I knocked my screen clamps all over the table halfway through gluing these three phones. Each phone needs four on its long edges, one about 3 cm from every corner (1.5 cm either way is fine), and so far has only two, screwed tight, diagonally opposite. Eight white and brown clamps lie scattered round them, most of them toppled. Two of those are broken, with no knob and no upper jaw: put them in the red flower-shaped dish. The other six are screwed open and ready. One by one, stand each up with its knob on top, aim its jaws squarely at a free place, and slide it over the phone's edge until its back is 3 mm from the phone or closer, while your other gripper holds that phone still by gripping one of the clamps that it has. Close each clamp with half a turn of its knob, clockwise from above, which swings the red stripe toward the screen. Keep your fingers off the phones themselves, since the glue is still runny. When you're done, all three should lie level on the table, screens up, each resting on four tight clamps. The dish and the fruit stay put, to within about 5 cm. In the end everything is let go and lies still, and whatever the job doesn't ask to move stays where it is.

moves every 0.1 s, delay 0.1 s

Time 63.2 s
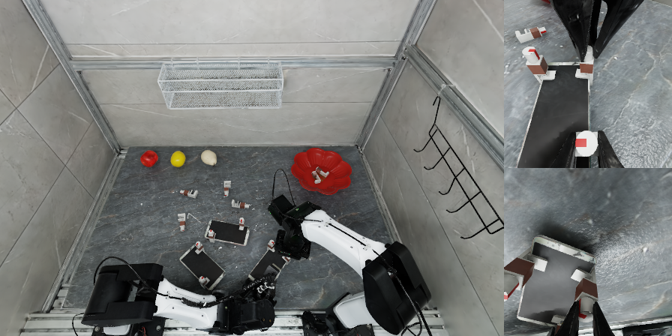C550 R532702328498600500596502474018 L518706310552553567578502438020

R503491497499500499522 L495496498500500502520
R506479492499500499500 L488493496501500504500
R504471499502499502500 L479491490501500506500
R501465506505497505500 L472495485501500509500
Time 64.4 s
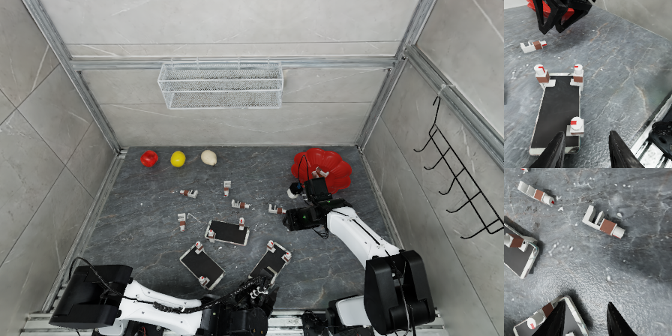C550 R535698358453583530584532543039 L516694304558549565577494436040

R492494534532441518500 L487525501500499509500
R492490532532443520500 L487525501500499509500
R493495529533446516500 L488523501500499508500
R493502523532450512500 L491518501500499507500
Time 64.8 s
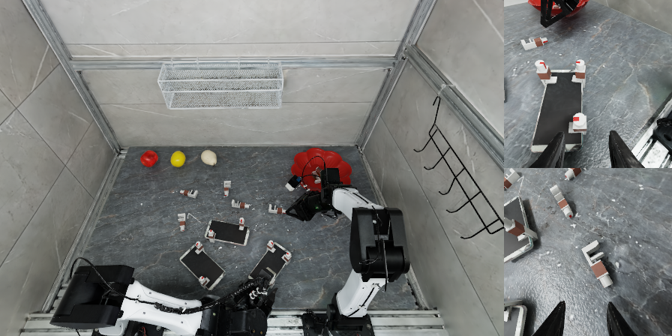C550 R537702374430568522547521585039 L515697304556551565577497437040

R490508507525463506500 L494509500500499504500
R488511495518475502500 L498503500
R489505485509485501500
R490501486503491503500
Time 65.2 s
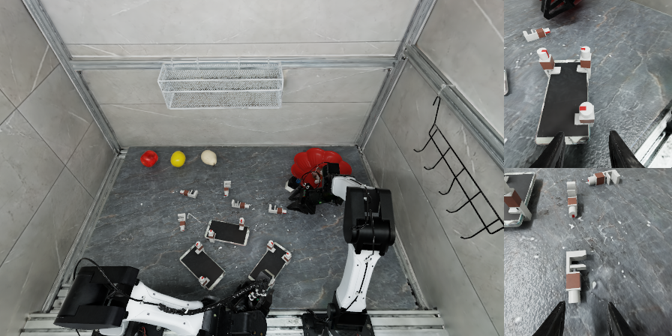C550 R537706380425564517521499598039 L513700304553553566578500437040

R490498486499494503500
R491498485496496504500
R491498484495496504500
R491498484494496504500
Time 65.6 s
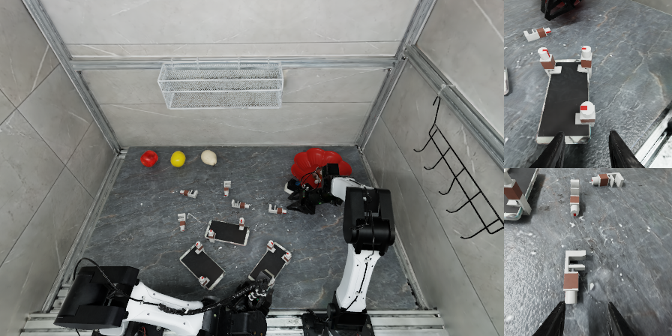C550 R537706380425563518518495598040 L513700304553553566578500437040

R492498485494497504500
R494498487495498503500 L501498500
R497499491496499502500 L501498500
R499499495497500501500 L501498500
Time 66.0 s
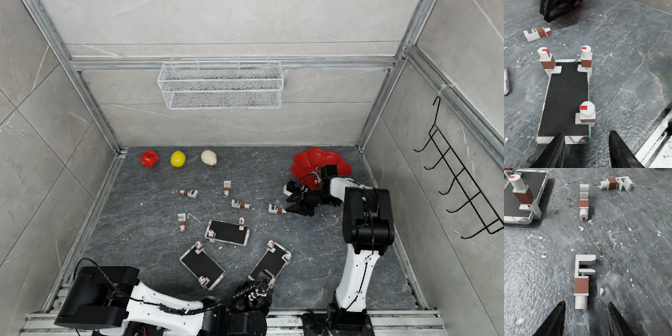C550 R535706377423562513516499599040 L513700304553553566578500437040

R500498498
L501498500
R500498502
R500498502
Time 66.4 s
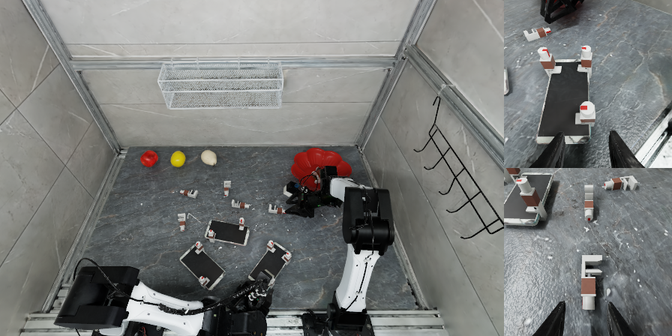C550 R534706376422562512516501599040 L513700304553553566578500437040

R500498502
R501498502 L501498500
R500498502
R500499502
R500498502
R501499502
R496505506504500500500
R492511510506499499500
R488519509505499500500
R486526507
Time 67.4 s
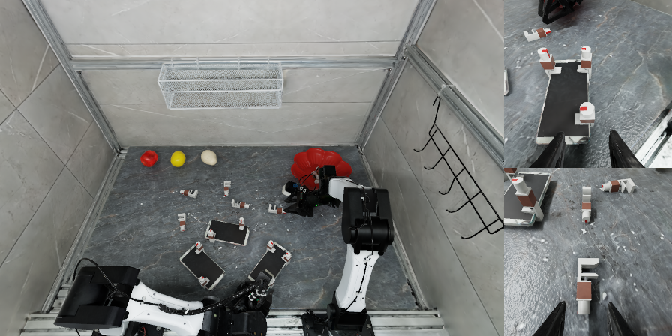C550 R532706378422561514514495599040 L513700304553553566578500437040

R490528502498501500500
R494527498495502500500
R498521496495502500500
R500516497495502499500
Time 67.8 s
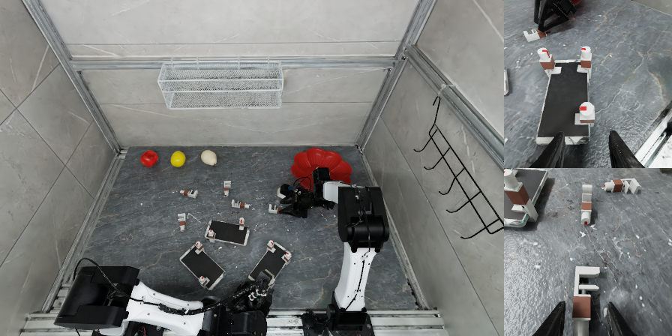C550 R529711378422561514515496599040 L513700304553553566578500437040

R501515497496501499500
R501514497496501499500
R501514497496500499500
R501514497496500499500
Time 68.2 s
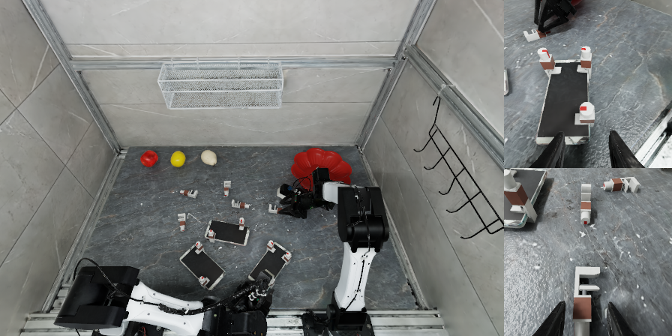C550 R529711378422560514515497599040 L513700304553553566578500437040

R501514497496500499500
R501512497497500499500
R501507499
R501503500
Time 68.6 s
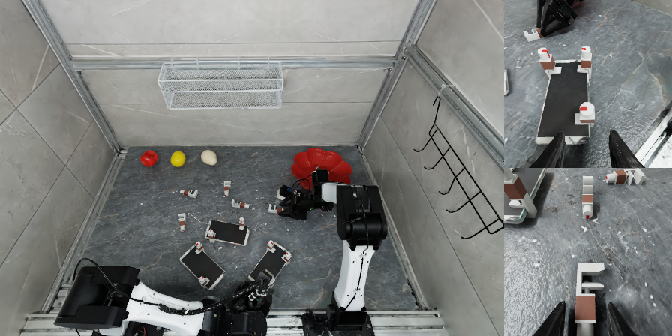C550 R529714377422561512515500599040 L513700304553553566578500437040

R501502500
R501502500
R501502500
hold
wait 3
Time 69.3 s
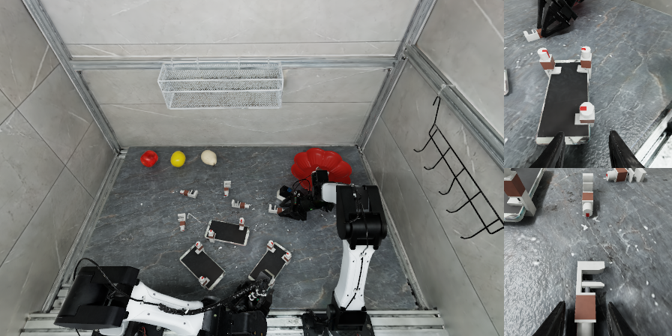C550 R529714377422562512515500599040 L513700304553553566578500437040

hold
R500500500500500500460
R500500500500500500460
R500500500500500500482
R500500500500500500484
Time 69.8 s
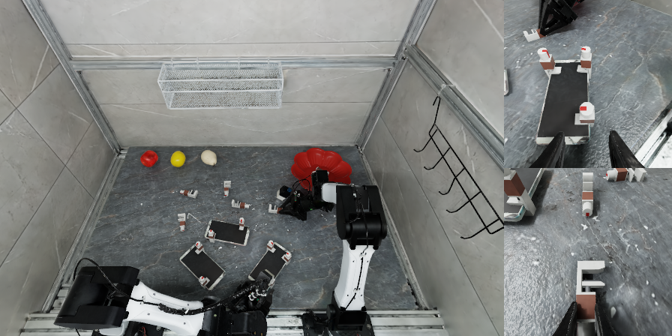C550 R529714377422562512515500599017 L513700304553553566578500437040

R500500500500500500484
R500500500500500500484
R500489500
R500478501501500500490
R499470497500502496490
R498463494499504492490
R491460479486518486490
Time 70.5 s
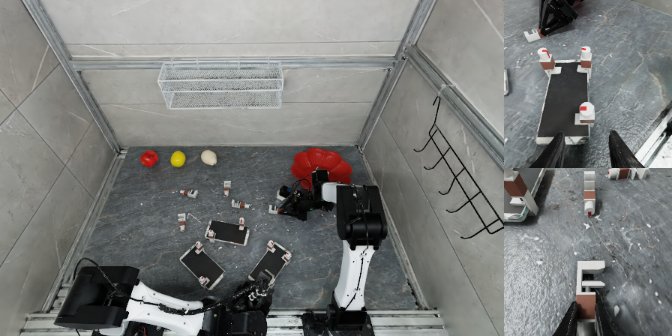C550 R529712376424565511516502599017 L513700304553553566578500437040

R485462464472531482490
R479466455460543482490
R478469456454550483490
R480477457451554484490
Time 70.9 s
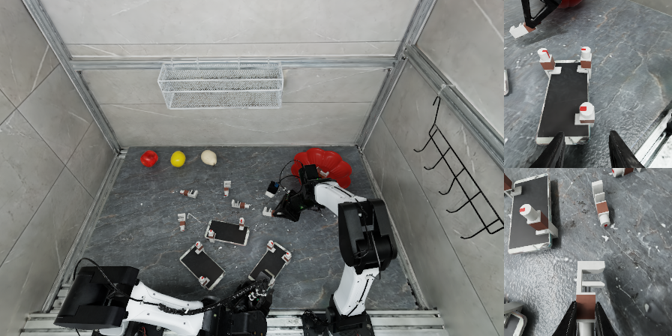C550 R520701364440580508542524587017 L513700304553553566578500437040

R480480457450556484490
R477485457450556484490
R473489455450556483490
R471490455449555483490
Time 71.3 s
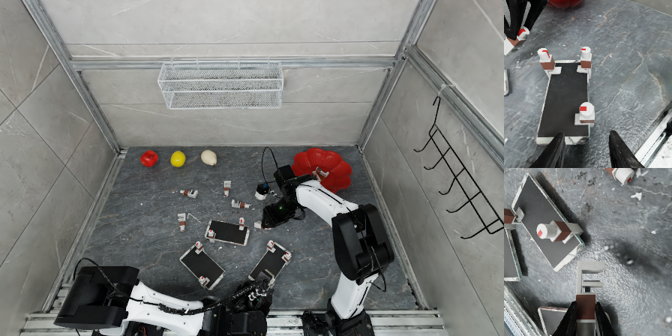C550 R510698350455589491580545540017 L513700304553553566578500437040

R469491454448555483490
R467489456448554483490
R463484457449554485490
R464493462452553485490
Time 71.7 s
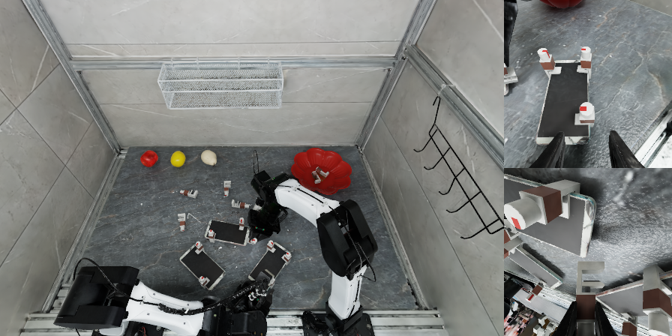C550 R500698337461586468592533477017 L513700304553553566578500437040

R466504464453551484490
R478516480467539487490
R487525495482528492490
R495520502492517495490
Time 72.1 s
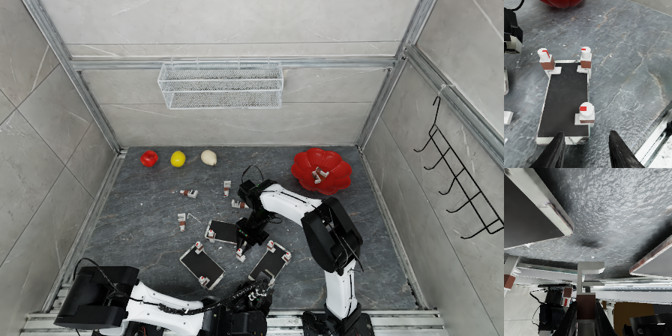C550 R492704329458579456577505436017 L513700304553553566578500437040

R497511504496510498490
R497502503498506500490
R499501501498503500490
hold
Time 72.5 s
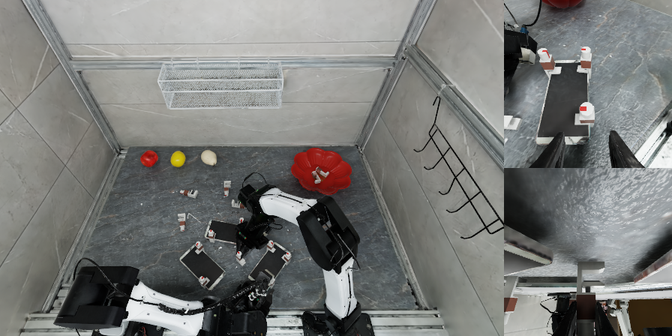C550 R492706329458579456572501431017 L513700304553553566578500437040

hold
hold
hold
R501497507510499494490
R501493513521497488490
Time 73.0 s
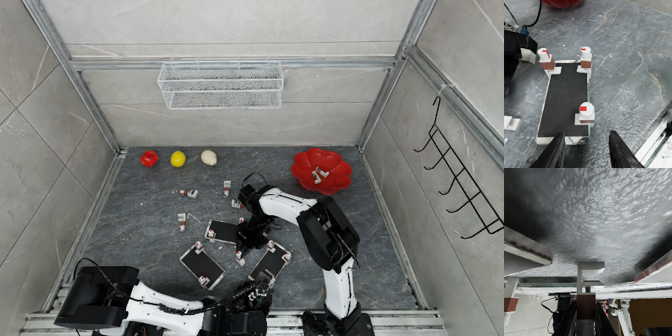C550 R492706329457579456572500430017 L513700304553553566578500437040

R499493512528496482490
R498492511532497477490
R499491507523500483490
R500491504512503489490
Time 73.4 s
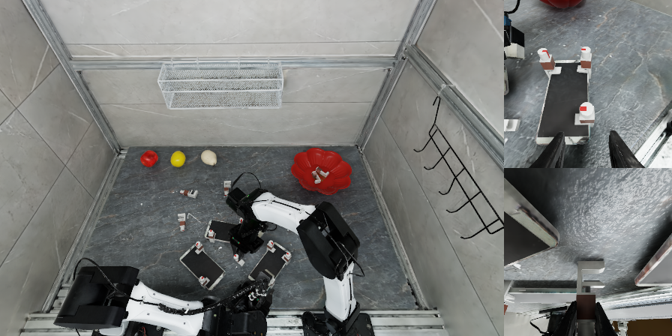C550 R490706327474592470577501436017 L513700304553553566578500437040

R503498505506504494490
R505505505503503495490
R505505505503502496490
R505505505504501496490
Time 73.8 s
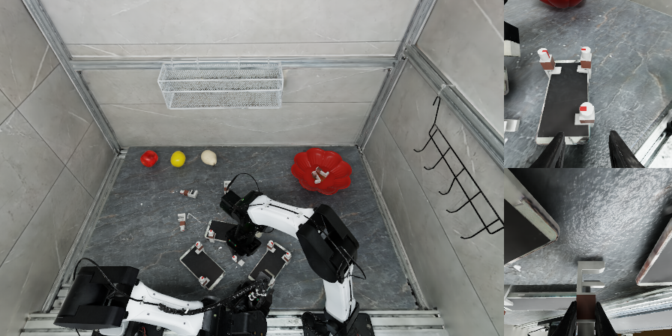C550 R489706327476593472575499433017 L513700304553553566578500437040

R505505505504501496490
R505505505504500496490
R505505505504500496490
R505505505504500496490
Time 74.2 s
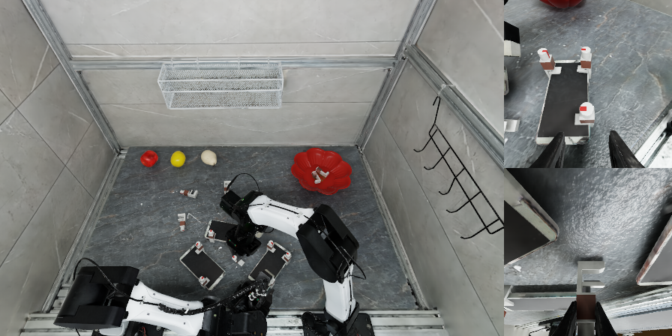C550 R489706327476593472574499433017 L513700304553553566578500437040

R505505505504500496490
R505505505504500496490
R505505505504500496490
R505505505504500496490
R505505505504500496490
R505505505504500496490
R505505505504500496490
R502502503502500498528
R500499500500500500528
R503492499501496498523 L510500504499499497500
R506483495500492496500 L519500509499499494500
R507482497505476495500 L523507515499499494500
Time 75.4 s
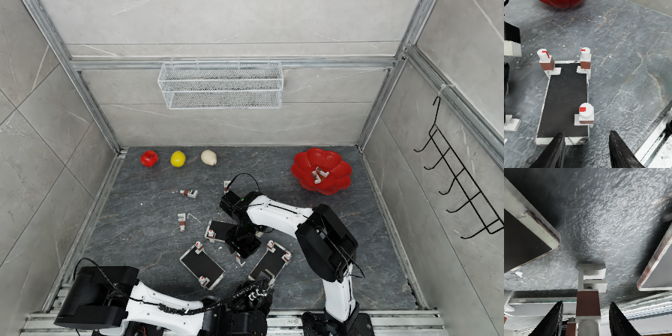C550 R491707328479594473575498434044 L515698304554552566578498437040

R505482499509461496500 L522519519499499497500
R504487500513446498500 L513524517499500501500
R505489500515437498500 L509520512500501503500
R504487501517432500500 L506512505
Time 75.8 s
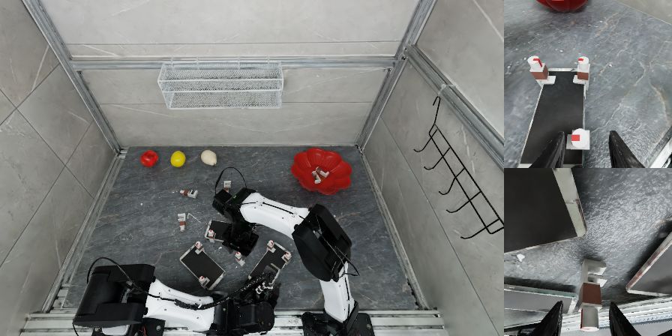C550 R491704328492597478595501469044 L519702309553551567579497439040

R501483504518430502500 L505509503
R498482506519429503500 L500513503500501503500
R495481507520429504500 L495518503500501505500
R494479505518433505500 L495518503500501505500
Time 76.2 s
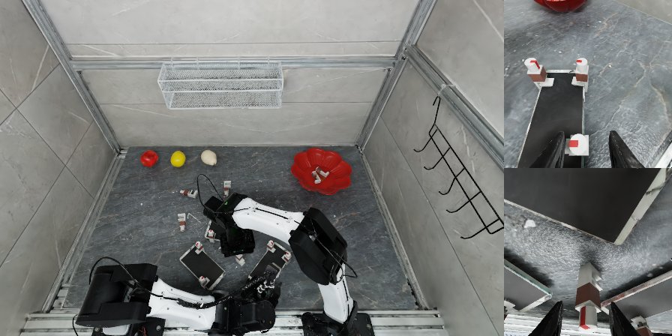C550 R491704329502600491594501535044 L519702309554551567579497439040

R494478503516437506500 L495518503499500504500
R496481500510454506500 L495517503499500504500
R497485499505469505500 L495518503499500504500
R498492498501482503500 L495518503499500504500
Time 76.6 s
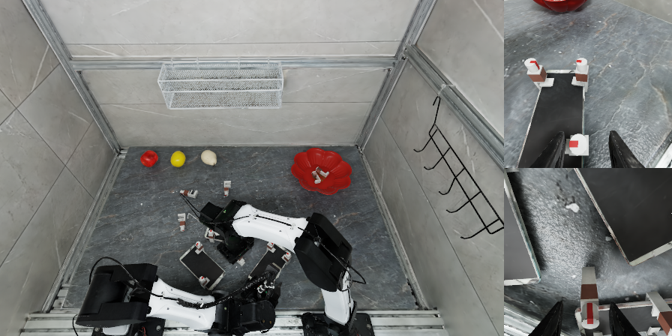C550 R490703328502600501566498575044 L519702309554551567579497438040

R498496498499490501500 L495518503499500504500
R498496498499494501500 L496515502499500504500
R498495498499496502500 L497509501
R498495498499497502500 L499503500
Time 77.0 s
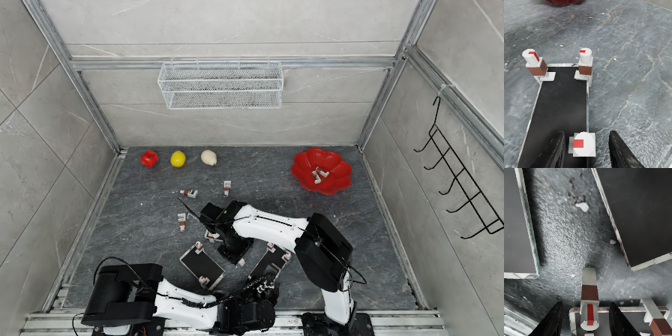C550 R490704328502600501561498579044 L518706310552553567579500439040

R498495498499497502500
R498495498
R498495498
R498495498
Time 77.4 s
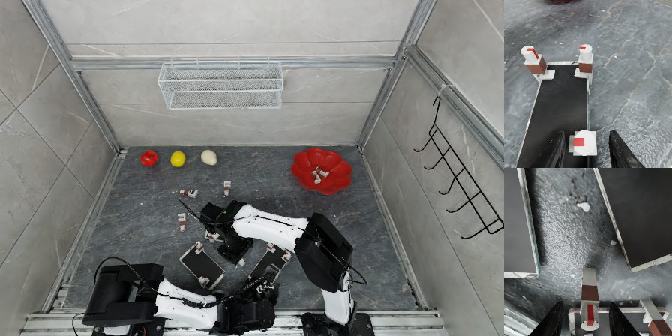C550 R490704328502600501560498580044 L518707310552554566579500439040

R498495498
R499495498
R499495499
R499495500
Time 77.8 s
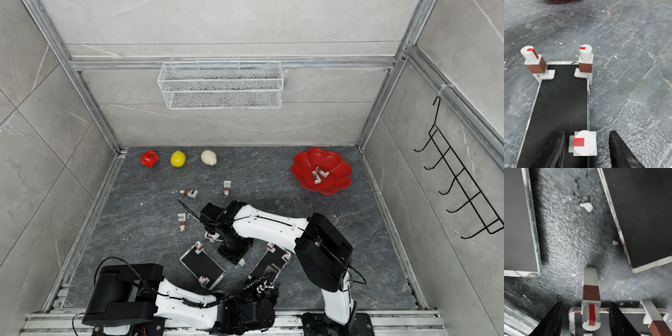C550 R490704328501600500559499581044 L518707310552554567579500439040

R500495500
R500496500
R500496501
R499496501
R499496501
R499497501
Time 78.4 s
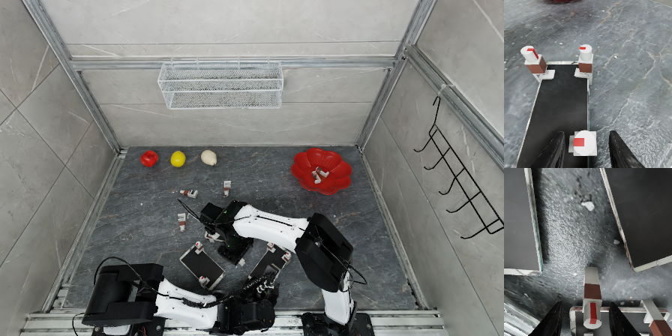C550 R490703328501600500559500581044 L518707310552554567579500439040

R499498501
R499498501
hold
hold
hold
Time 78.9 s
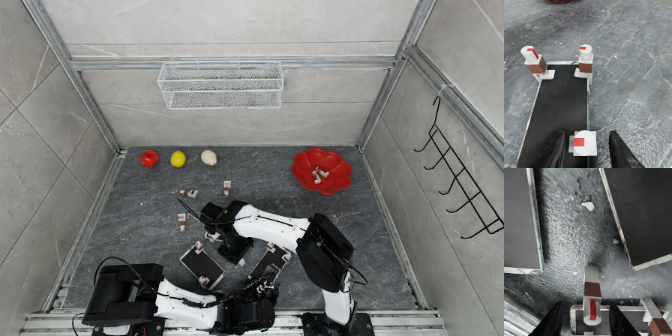C550 R490703328500600500559500581044 L518707310552554567579500439040

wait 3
R502495502501499501500
R503490503502498503500
R504491503502497502500
R504494502501496501500
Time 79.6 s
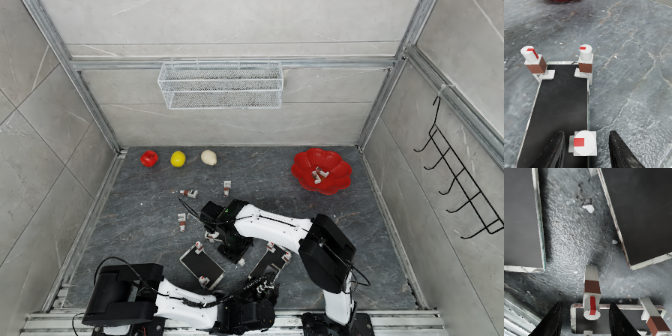C550 R490700328497600502558500582044 L518707310552554567579500439040

R505506501499497498500
R505515501498498496500
R504515500498499496500
R504515500498499496500
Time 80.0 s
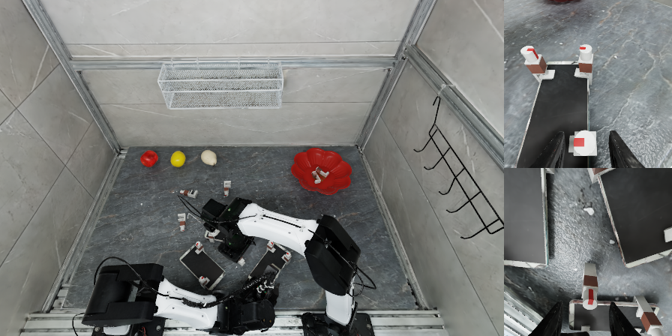C550 R490699328497600502556500583044 L518707310552554567579500439040

R504515500498499496500
R504515500497499496500
R503515500497500496500
R503515500497500496500
R503513500498500496500
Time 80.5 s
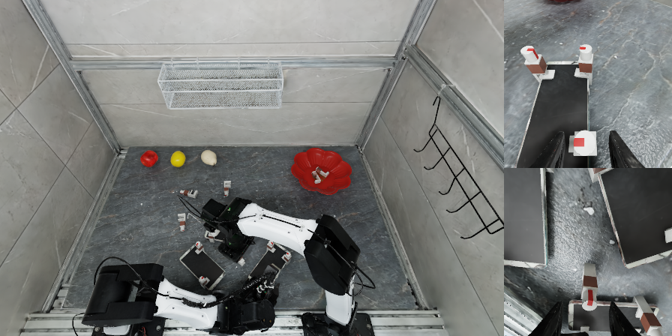C550 R490700328498600501556500583044 L518707310552554567579500439040

R503509500
R502504499
R501502499
R501502499
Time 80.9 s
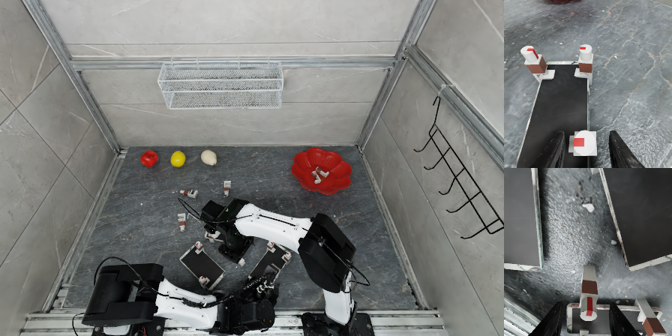C550 R491702328500600500555500583044 L518707310552554567579500439040

R501502499
R501502499
hold
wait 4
R500500500500500500460 L500500500500500500461
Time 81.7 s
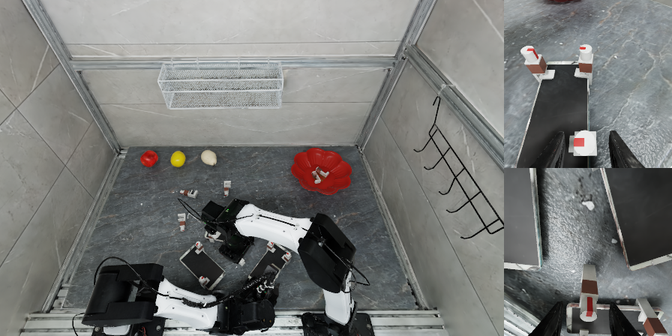C550 R491702328500600500555500583044 L518707310552554567579500439040

R500500500500500500460 L501500500500500500461
R500500500500500500476 L500500500500500500482
R500500500500500500487 L501500499500500500484
R500500500500500500487 L501500500500500500484
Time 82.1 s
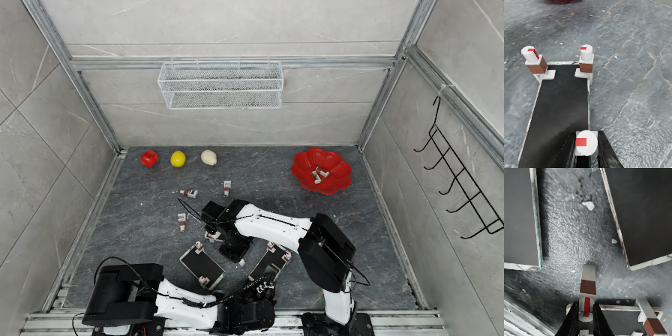C550 R491702328500600500555500583014 L518707310552554567579500439017

R500500500500500500487 L501500499500500500484
R502494499 L501494499501500500490
R504489498499500498490 L501489499502500500490
R504474498501500502490 L502486499502500499490
R503459499504499507490 L503483499503500498490
R510462498509495514490 L502489499503500499490
R517465496514491521490 L500496499503500500490
R516490496510491515490 L500496500
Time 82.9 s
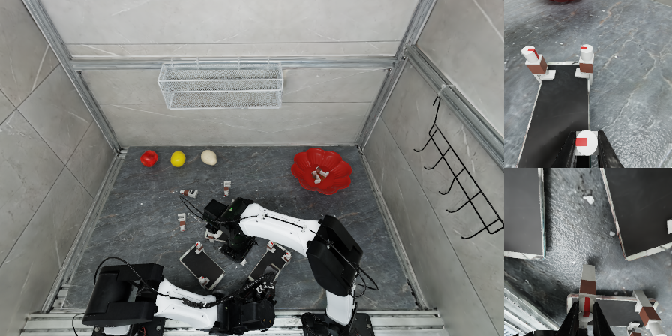C550 R496696326494600504553500585014 L518707310552554567579500439017

R505513500505493507490 L500496501
R491518506502496503490 L500495500
R492516504500497501490 L500495500
R495505502 L500496500
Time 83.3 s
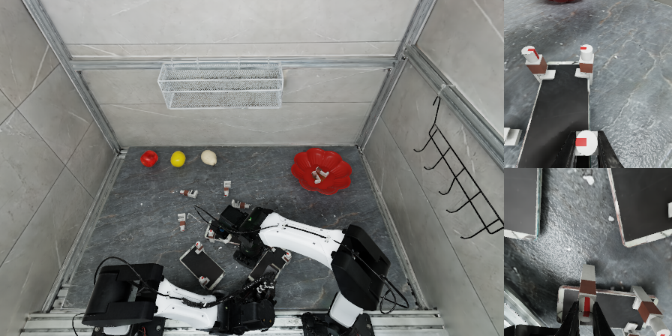C550 R499701325493600505549499587014 L518707310552554567579500438017

R496497502501499503490 L500495500
R497497501 L500496500
R497496501 L500496501
R497496501 L500496500
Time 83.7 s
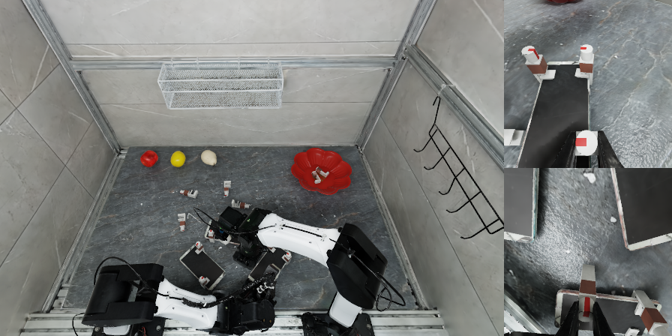C550 R499702325492600506548499587014 L518707310552553567579502438017

R497496501 L501496501
R497496501 L501496501
R497496501 L502496501
R498496501 L502496500
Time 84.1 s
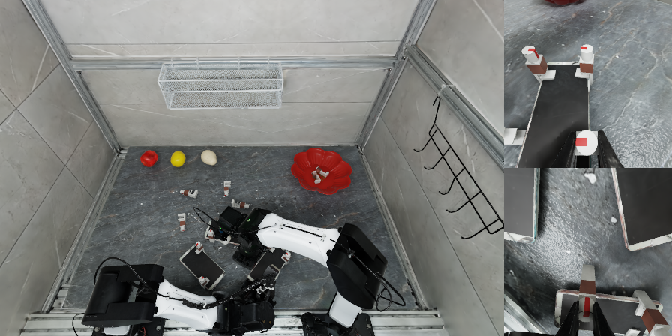C550 R499702325492600505548499588014 L517706310551553568579503439017

R498497501 L502497500
R498497501 L502497500
R499497501 L502497500
R499497501 L502498500
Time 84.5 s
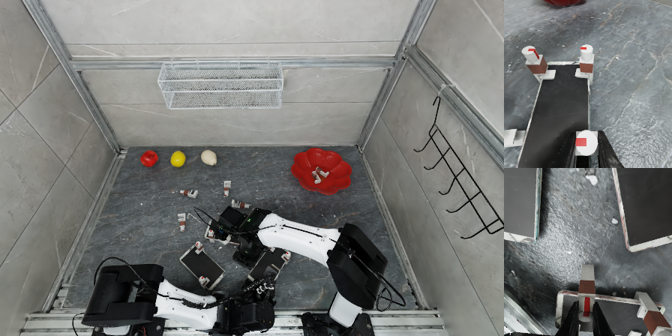C550 R498702325491599506548500588014 L518706310551552568579502439017

R500497501 L501498500
R500497500
hold
hold
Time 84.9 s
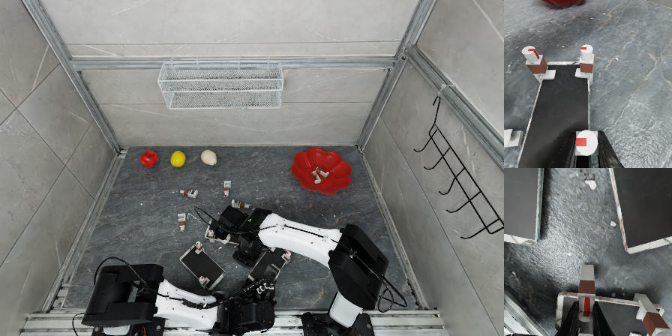C550 R498701325490599506548499588014 L518706310551552568579502439017

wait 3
R506500497499501497490
R511500494497502495490
R513500494497505494490
R514500494498507493490
R512498496498509494490
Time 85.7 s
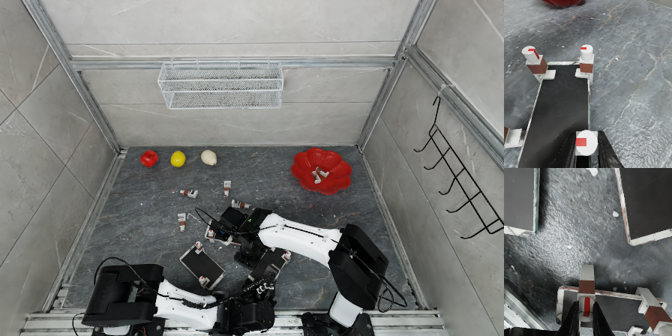C550 R501702324494600503550500587014 L518706310551552568579502439017

R511498497499509495490
R510497497499507495490
R511498496498505494490
R510498496498504494490
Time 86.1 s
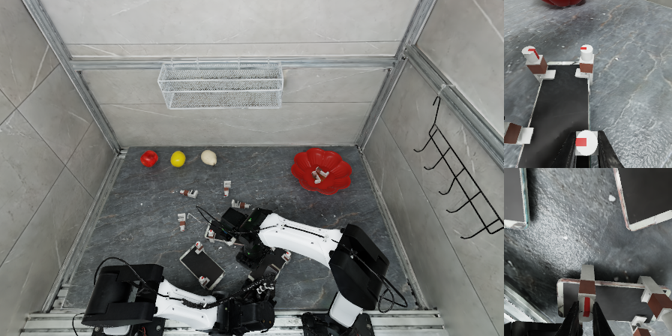C550 R504701322498600502555500584014 L518706310552552568579502439017

R509498497499503495490
R506498498500502496490
R505499500500502497490
R502500500500502499490
